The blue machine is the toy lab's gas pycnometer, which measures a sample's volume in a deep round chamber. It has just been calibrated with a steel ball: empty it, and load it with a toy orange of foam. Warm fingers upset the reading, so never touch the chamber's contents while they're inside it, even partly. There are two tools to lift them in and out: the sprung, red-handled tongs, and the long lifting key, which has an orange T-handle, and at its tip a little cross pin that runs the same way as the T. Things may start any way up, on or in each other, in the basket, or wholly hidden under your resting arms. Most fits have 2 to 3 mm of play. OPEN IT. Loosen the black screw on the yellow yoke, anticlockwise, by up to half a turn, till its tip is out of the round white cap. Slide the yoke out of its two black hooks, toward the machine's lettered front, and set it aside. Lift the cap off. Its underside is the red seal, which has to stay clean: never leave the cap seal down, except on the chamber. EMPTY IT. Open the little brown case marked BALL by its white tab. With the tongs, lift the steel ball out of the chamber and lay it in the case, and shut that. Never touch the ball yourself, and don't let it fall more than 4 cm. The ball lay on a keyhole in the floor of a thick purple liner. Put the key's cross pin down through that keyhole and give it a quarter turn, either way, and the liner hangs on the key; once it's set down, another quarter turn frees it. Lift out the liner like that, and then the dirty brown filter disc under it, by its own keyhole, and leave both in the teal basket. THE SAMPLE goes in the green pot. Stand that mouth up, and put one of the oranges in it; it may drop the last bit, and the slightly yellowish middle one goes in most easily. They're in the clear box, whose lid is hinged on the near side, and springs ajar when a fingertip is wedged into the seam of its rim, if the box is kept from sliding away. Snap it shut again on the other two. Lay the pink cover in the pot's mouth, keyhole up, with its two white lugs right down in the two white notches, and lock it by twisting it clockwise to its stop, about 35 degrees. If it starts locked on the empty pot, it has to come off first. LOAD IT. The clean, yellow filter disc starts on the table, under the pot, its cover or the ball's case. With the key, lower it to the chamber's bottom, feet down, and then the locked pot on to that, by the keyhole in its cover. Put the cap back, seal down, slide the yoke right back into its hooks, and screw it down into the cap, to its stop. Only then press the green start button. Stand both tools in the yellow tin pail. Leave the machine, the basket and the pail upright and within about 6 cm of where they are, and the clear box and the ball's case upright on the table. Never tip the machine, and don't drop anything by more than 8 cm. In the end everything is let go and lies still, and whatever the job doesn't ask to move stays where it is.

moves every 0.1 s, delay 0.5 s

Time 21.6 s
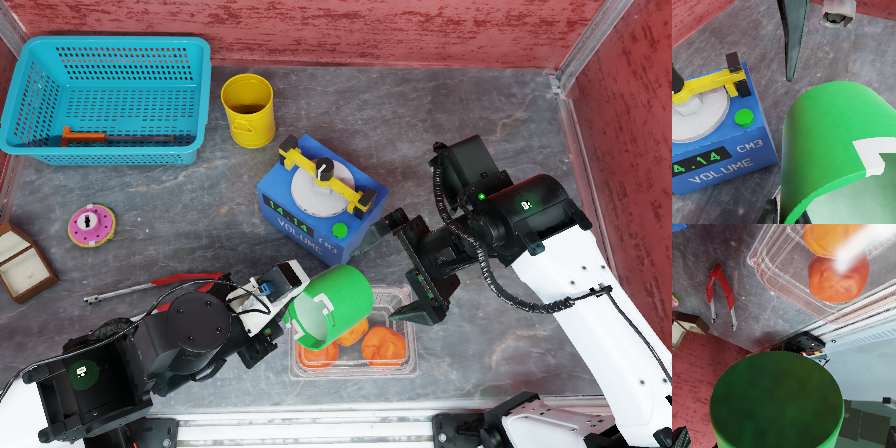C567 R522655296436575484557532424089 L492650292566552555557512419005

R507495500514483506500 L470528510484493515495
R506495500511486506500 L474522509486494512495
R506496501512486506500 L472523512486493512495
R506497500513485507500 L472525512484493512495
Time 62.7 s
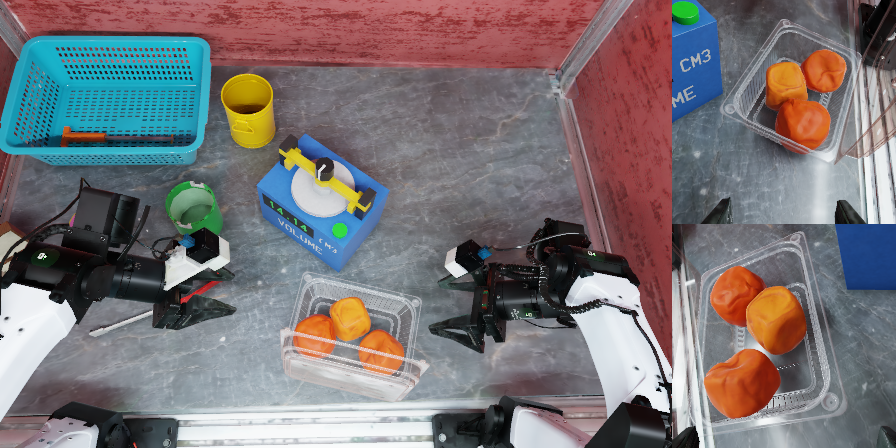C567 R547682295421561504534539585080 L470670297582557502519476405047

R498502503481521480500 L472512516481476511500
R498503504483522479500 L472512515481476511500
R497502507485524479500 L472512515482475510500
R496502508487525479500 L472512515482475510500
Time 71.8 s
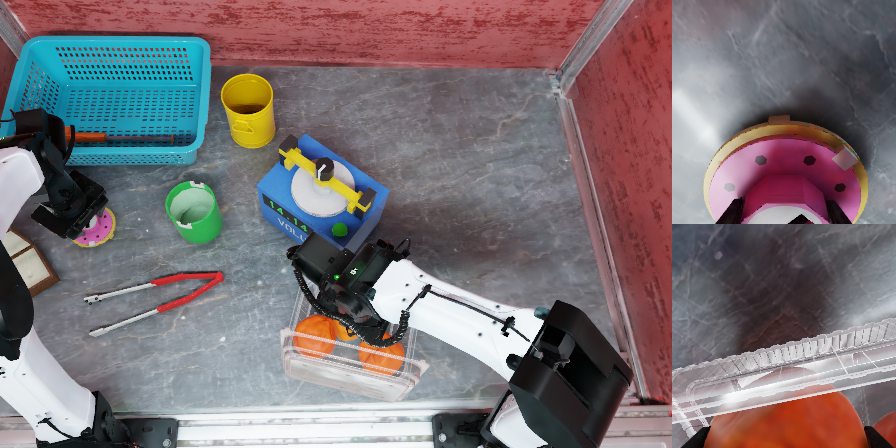C567 R517704296502600503589500455065 L401708337495600505552499585036

L501495496498500500500
L502490492497500500500
R503494498499500499500 L503478491497500500500
R506489497498500497500 L503467489
R507477496498500497500 L502462494500500500500
R506469497499499497500 L501462501504501501500
R504471498 L500468504505501501500
R504471499 L500476503504501501500
R503473500501499500500 L501481503503501501500
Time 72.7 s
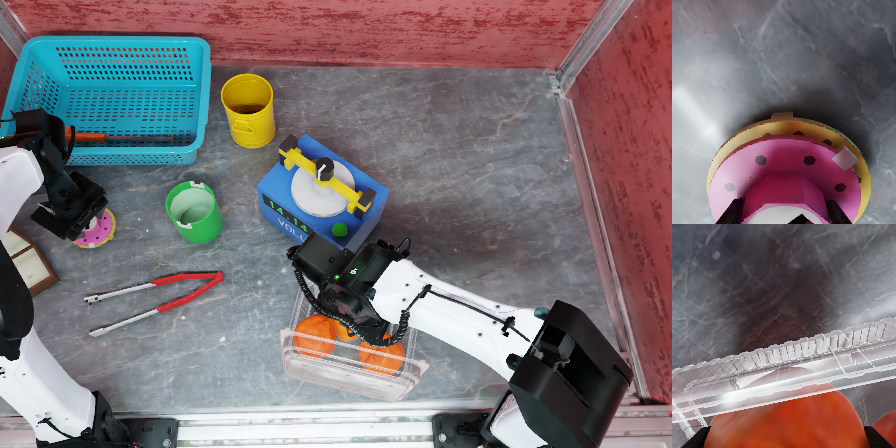C567 R518703295503600502589498455065 L402706335496600500552502585036

R502473502 L501483503503501501500
R501475503502499502500 L500483504504500501500
R501478502502499502500 L500483504504500501500
R500481502503499503500 L500483505504501501500
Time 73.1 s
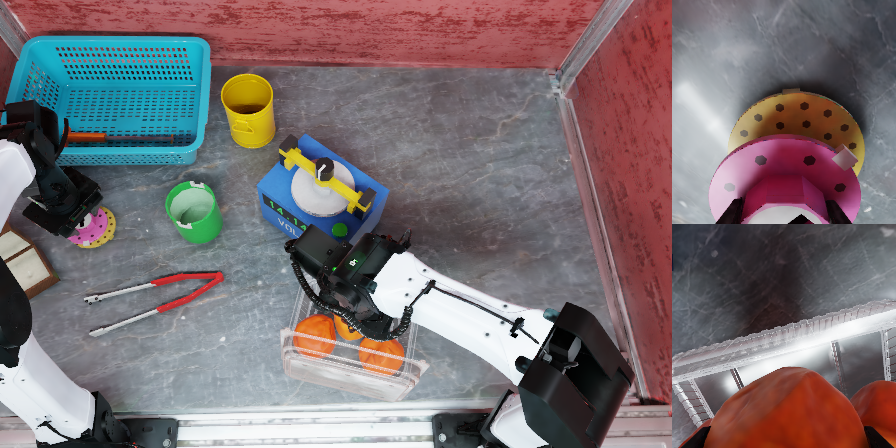C567 R519698295506600500589495455065 L402701335496600501552501585036

R498482503503498503500 L500484504504501501500
R496482504504498504500 L500489503503500501500
R495482505504498504500 L501495501
R496484504504499504500
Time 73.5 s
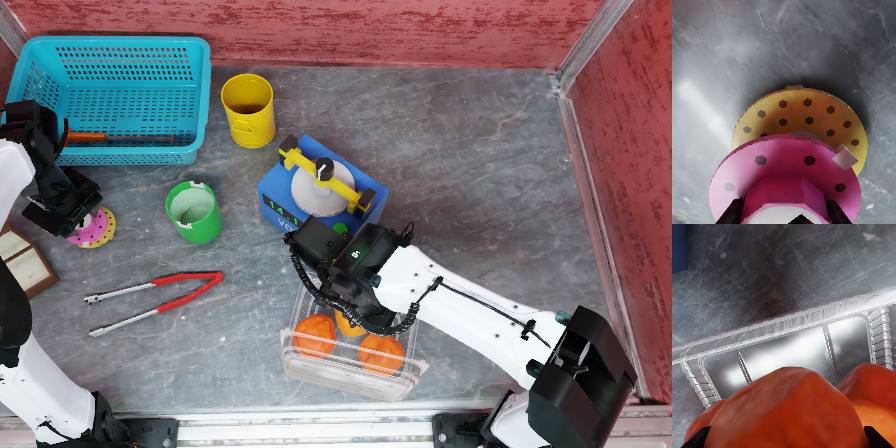C567 R519693296506600500589495454066 L402701335496600501552502585036

R498486503503499503500
R499488502503499503500 L499502500
R499489502503499503500 L499502500
R498489502503499503500 L499502500
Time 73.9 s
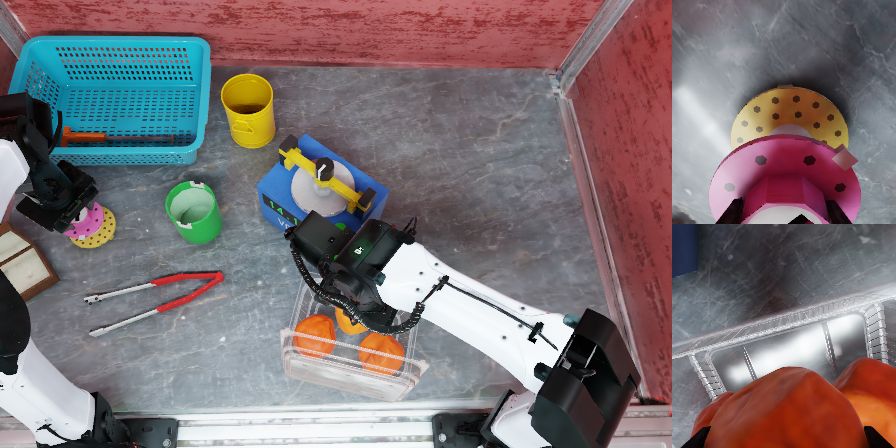C567 R518690297505600501589496454066 L402696336495600505552499585036

R498490502503499503500 L499502500
R498491502502499502500
R499494502
R499498501
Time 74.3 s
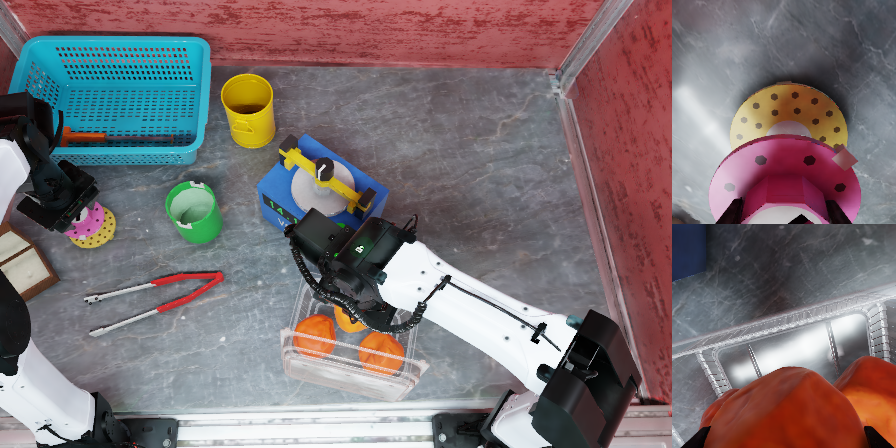C567 R518689297504600501589497454066 L402696336495600504552499585036

hold
hold
hold
hold
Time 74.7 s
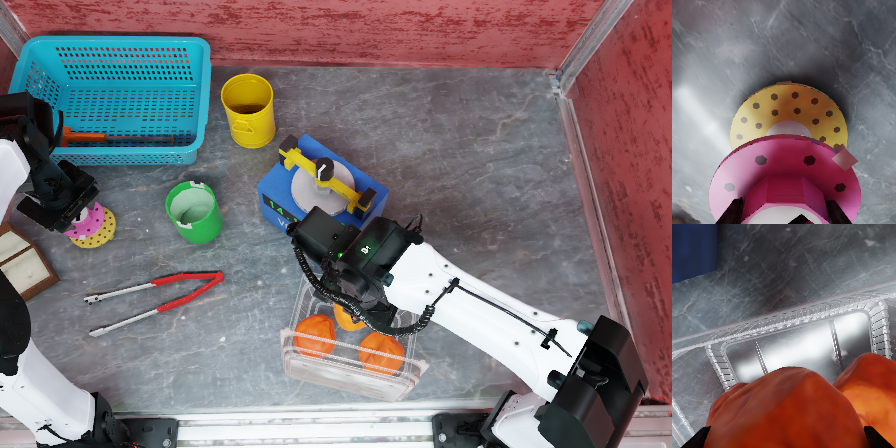C567 R517687297501600503589500455066 L402696336495600504552499585036

hold
R502491498501495500500
R504481496502491500500
R500462499505484504500
R495448503508480507500
R488445509511477508500
R484450512512476508500
R479462516513476506500
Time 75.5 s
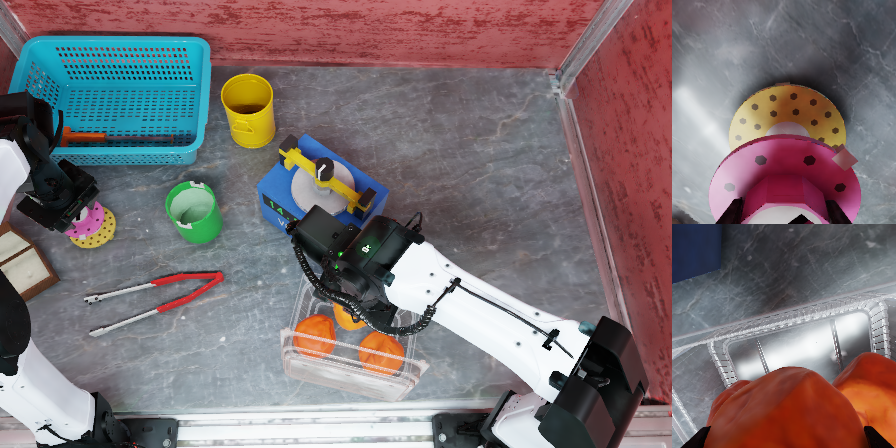C567 R518685297502600503591500458066 L402696336495600505552499585036

R474470520514476506500
R468477524515477506500
R462484528515478506500
R466493525512483504500
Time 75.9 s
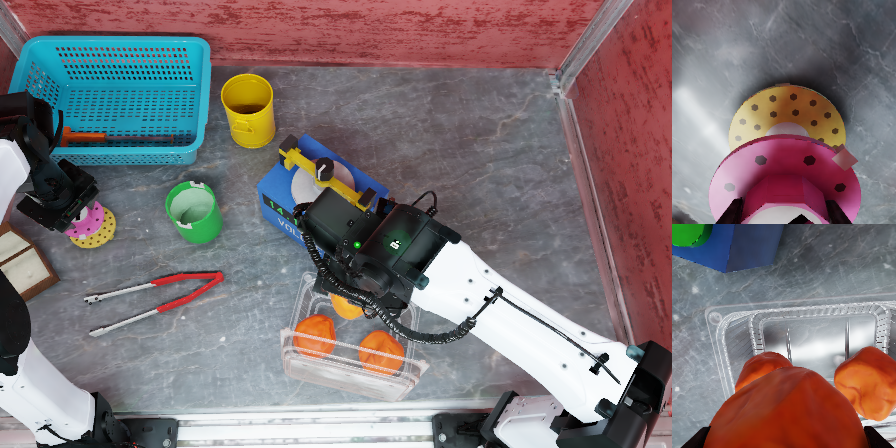C567 R514668300489599513596514477066 L402696336495600505552499585036

R462496527513483504500
R459495529515483505500
R461494527514485506500
R457494528516484506500
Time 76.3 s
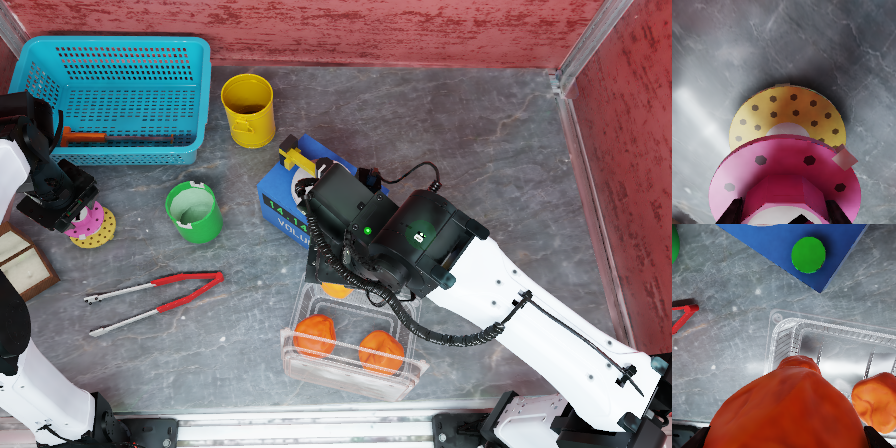C567 R507657305478595522597522500066 L402696336495600505552499585036

R453494529517483506500
R457495526516485505500
R454495528517484506500
R452495529518484506500
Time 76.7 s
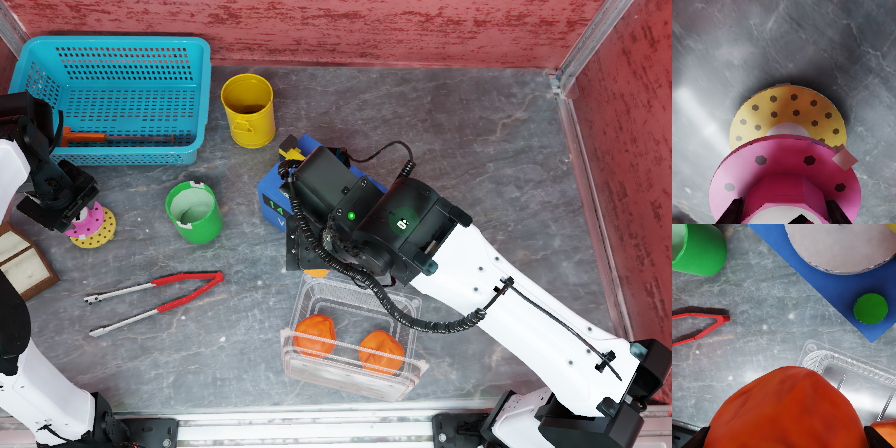C567 R499656311471592528595525517066 L402696336495600505552499585036

R455494527517485506500
R452496528517485506500
R450498528518485506500
R454498525517487506500
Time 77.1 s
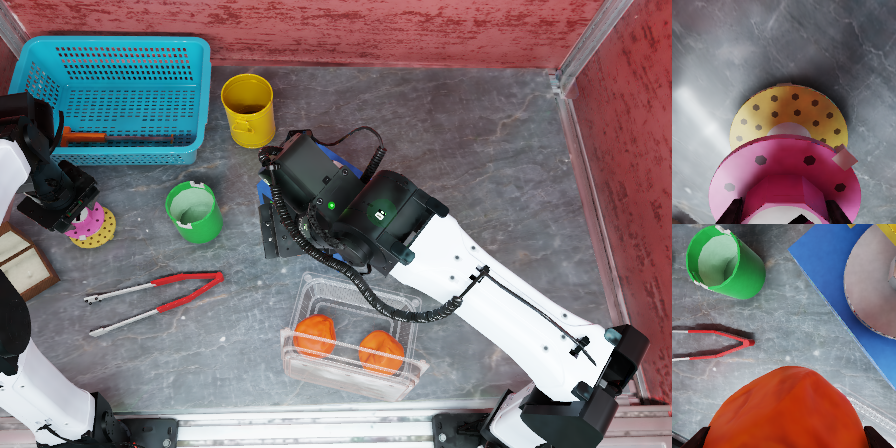C567 R489655318463586535591524535066 L402697336495600504552499585036

R452503525517487506500
R451507526517488505500
R454508524515489505500
R453514523515489504500
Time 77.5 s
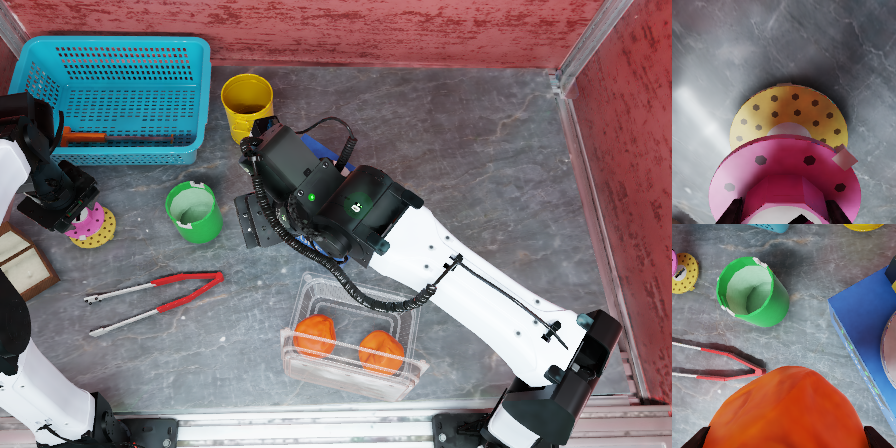C567 R480655325456580540584521550066 L402697336495600504552499585036

R453516522516489505500
R452516522516489505500
R454520521516490505500
R458523518514491504500
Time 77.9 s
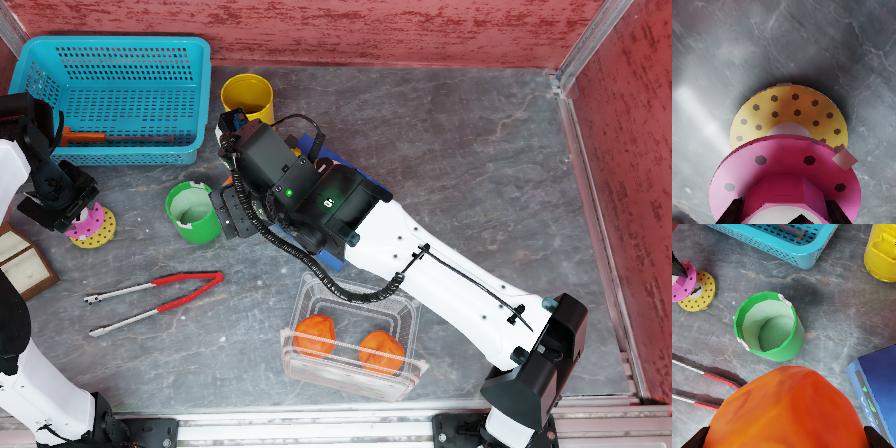C567 R470659331451575544578516560066 L402697336495600504552499585036

R463520515513492504500
R467519512511493504500
R471518509509494503500
R477515506507496503500
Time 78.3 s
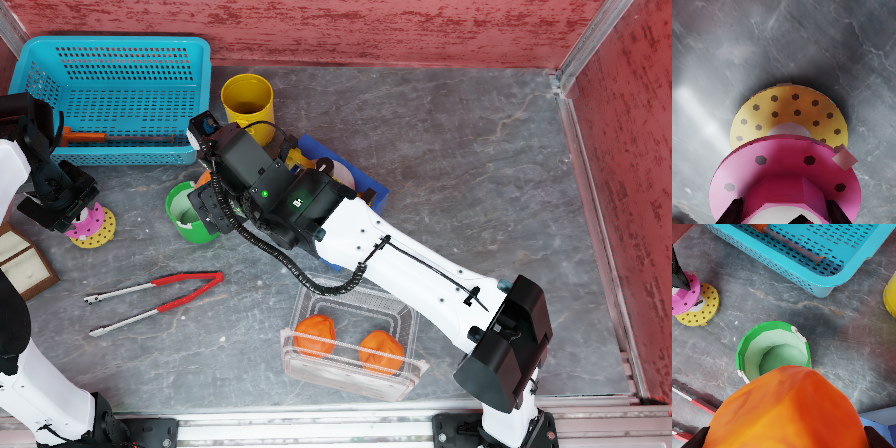C567 R461666336447570547572509569066 L402697336495600504552499585036

R479515504506496503500
R481514503505497503500
R481516503504497503500
R482519502504497502500
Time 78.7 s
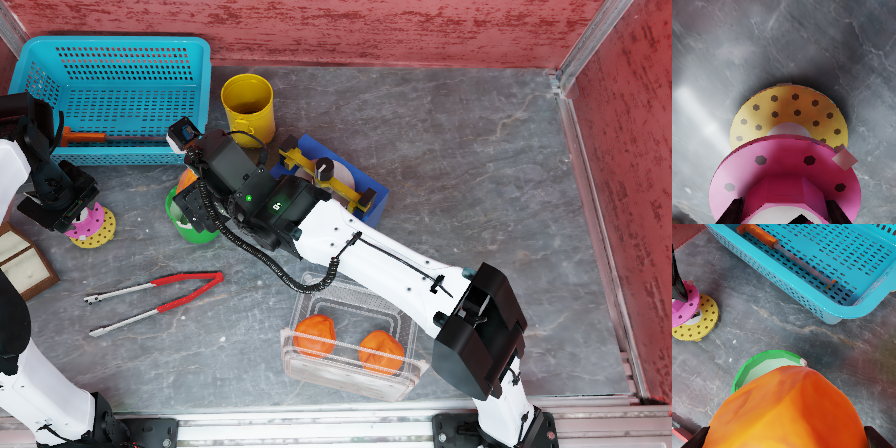C567 R455669339443566549568504573066 L402697336495600504552499585036

R482521502503497501500
R482520501503497501500
R483518501503497502500
R484513500503498503500
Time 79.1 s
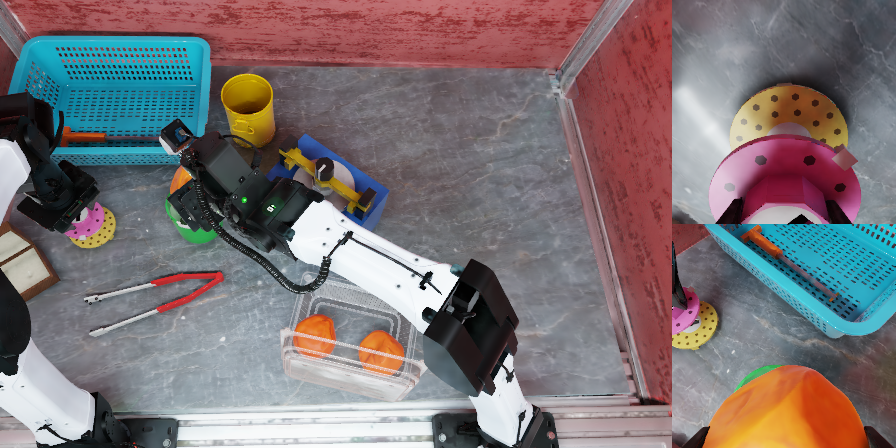C567 R453670341442563551567502575065 L402697336495600504552499585036

R485509500503498503500
R487509499502498503500
R488511499502498502500
R488511499502499502500
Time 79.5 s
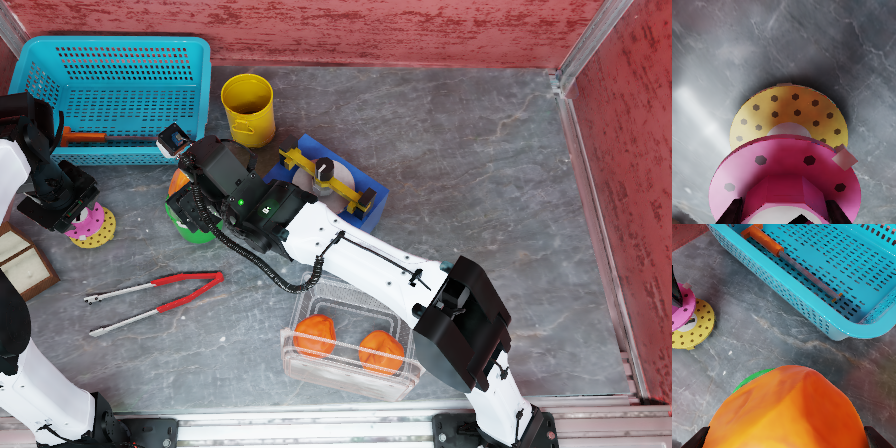C567 R452674341442564550565500576065 L402697336495600504552499585036

R489510498
R493508499
R496502501
R499497503
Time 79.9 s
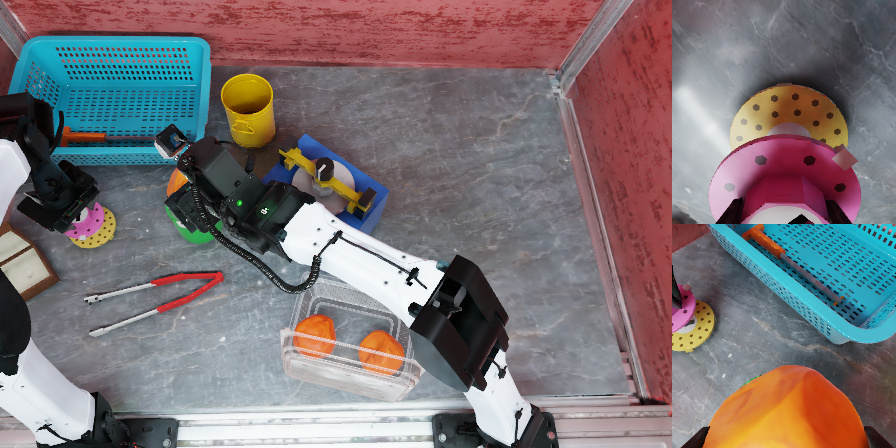C567 R451674342441562551565500576065 L402697336495600504552499585036

R500496503
R501498502
R502499501
R502499501
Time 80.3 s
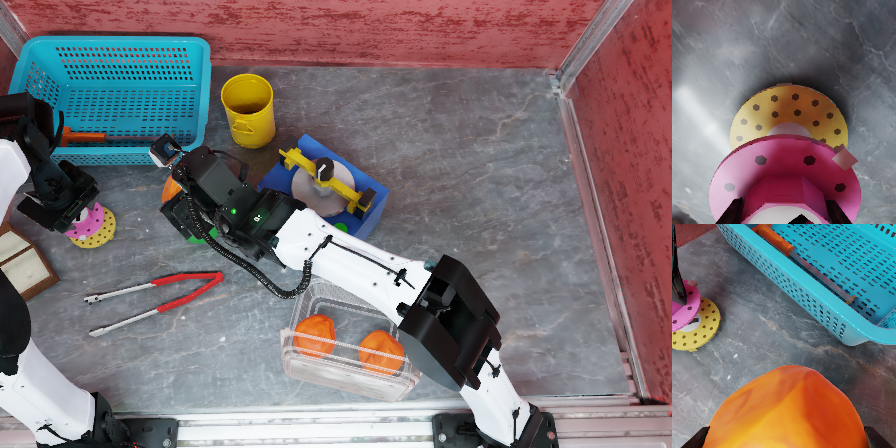C567 R448678340440562550564499577065 L402697336495600504552499585036

hold
hold
hold
R501501501
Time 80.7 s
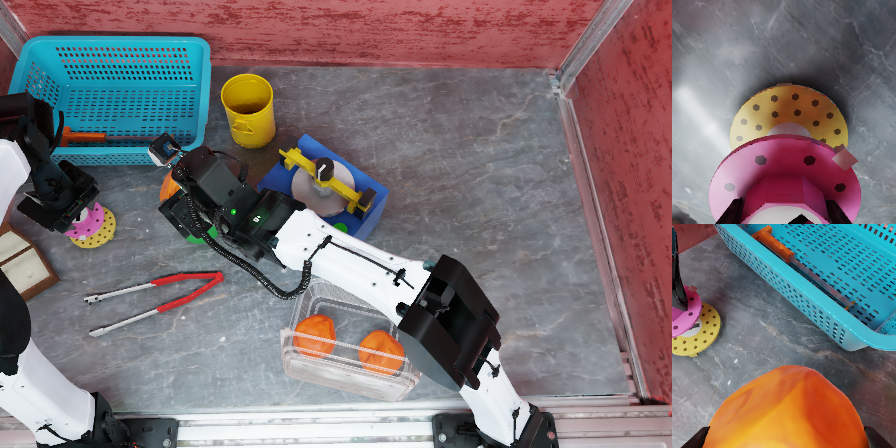C567 R447677341439561551564499577065 L402697336495600504552499585036

R501503502499500501500
R501508502
R501514502
R501520502
R501522502
R500520502
R500517502
R499510502
R499505502
R499503502
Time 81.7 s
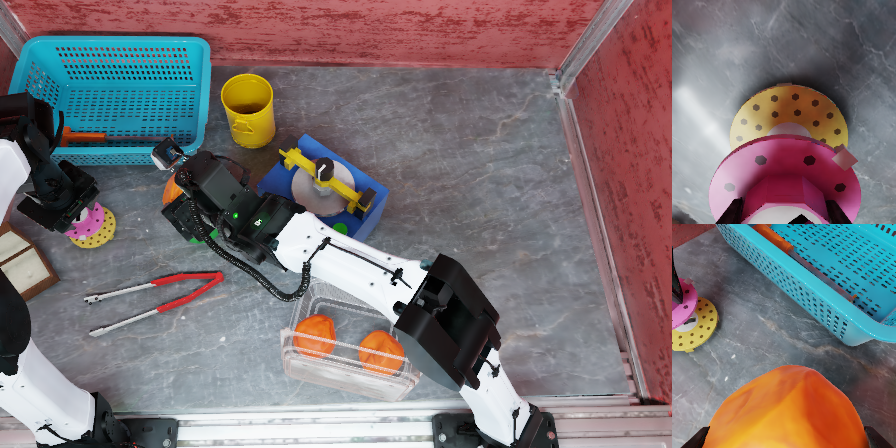C567 R448681341440561551564499577065 L402697336495600504552499585036

R500504502
R500505501499500500516
R501505501498500500516
R501505501498500500510
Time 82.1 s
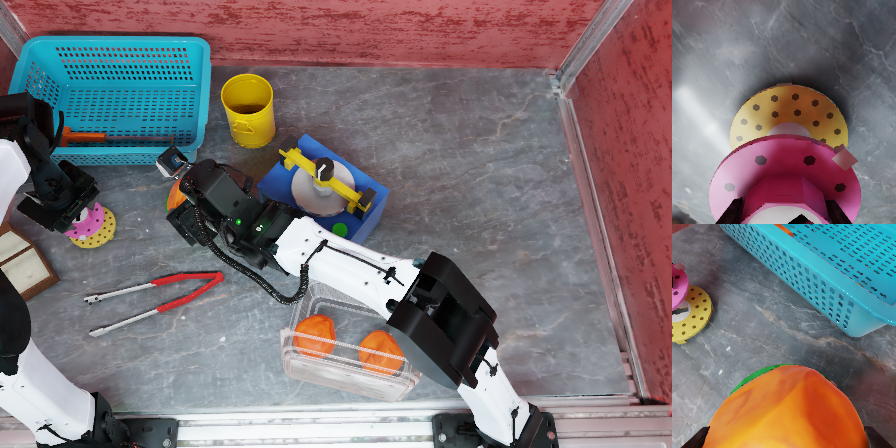C567 R448684341440561551564499577065 L402697336495600504552499585036

R500504500
R500503500
R499502499
R501497497
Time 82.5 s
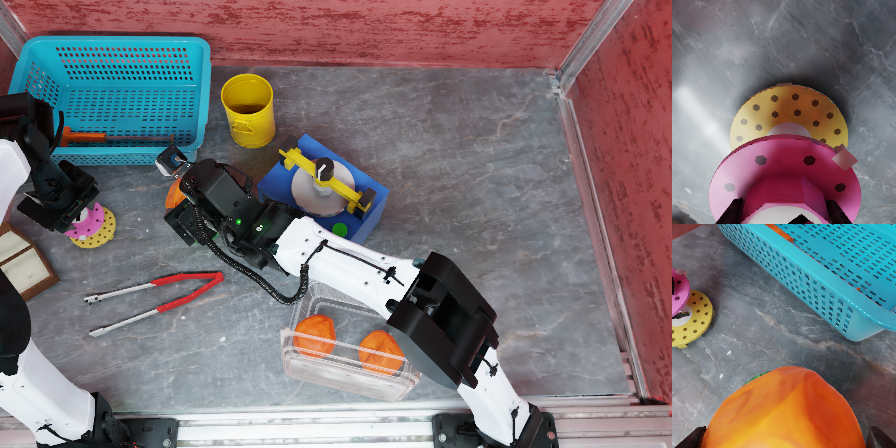C567 R448684341439560552564499577080 L402697336495600504552499585036

R502494495499499499500
R505486492
R507478489
R508473489
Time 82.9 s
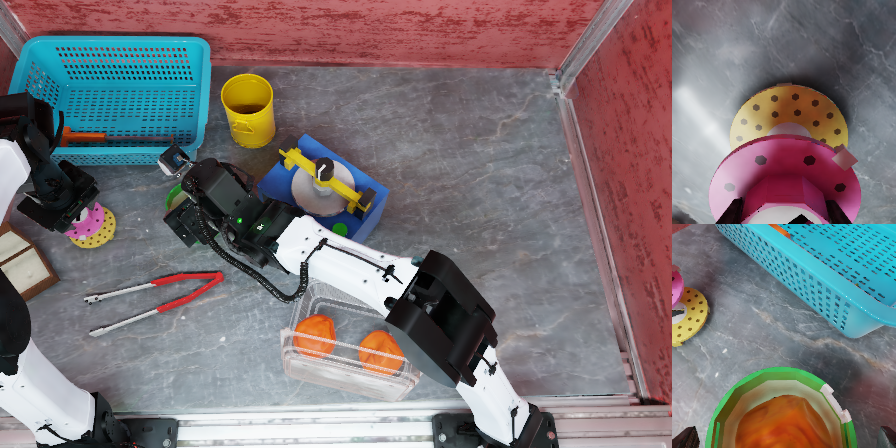C567 R448686342440561551565500576080 L402697336495600504552499585036

R507467489502499501500
R505465492503499502500
R503468493503499503500
R503473495502499502500
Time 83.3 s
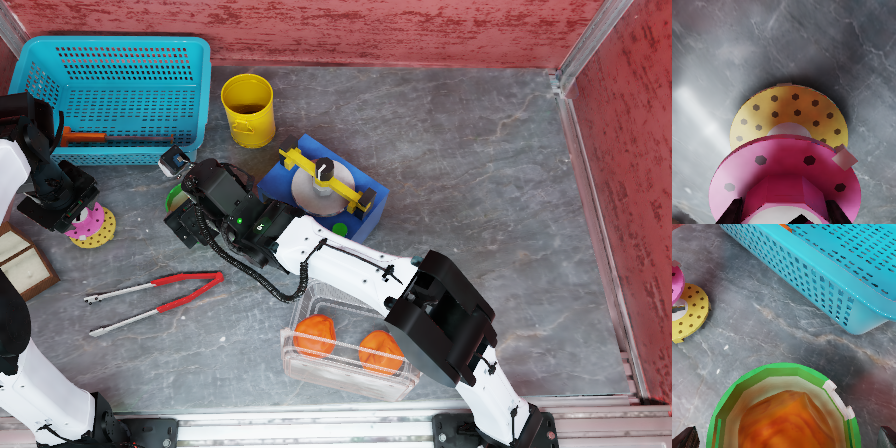C567 R449687341440563550564500577080 L402697336495600504552499585036

R502477495
R502477495
R501476495502499502500
R501477496503500503500
